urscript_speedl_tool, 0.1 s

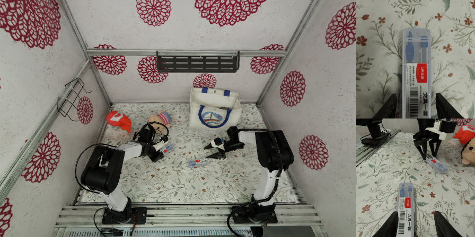R 169 808 424, -93 34 -13, -16 -5 99, 49. L -109 862 445, 38 87 30, 63 0 -78, 51. Camera 886, 0 77 64, 100 0 0

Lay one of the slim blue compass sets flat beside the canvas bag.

speedl(in_tool([-0.007, -0.010, 0.007, 0.02, 0.06, 0.04]), a=5) # right
rq_move(119) # right
speedl(in_tool([0.000, 0.000, 0.000, 0.00, 0.00, 0.00]), a=5) # left
rq_move(117) # left
